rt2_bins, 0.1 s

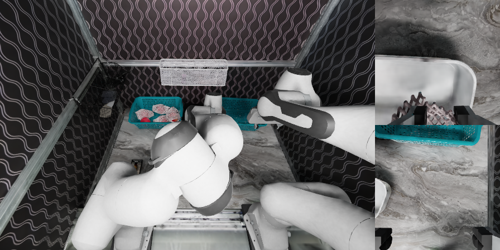R 329 -310 319, -2 -1 -100, -2 -100 1, 78. L 374 -67 138, -28 -1 -96, -33 -94 10, 26. Camera -124 61 886, 63 0 -78, 0 -100 0

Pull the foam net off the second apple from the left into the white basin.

0 128 128 128 128 128 128 0 128 128 128 127 127 129 189
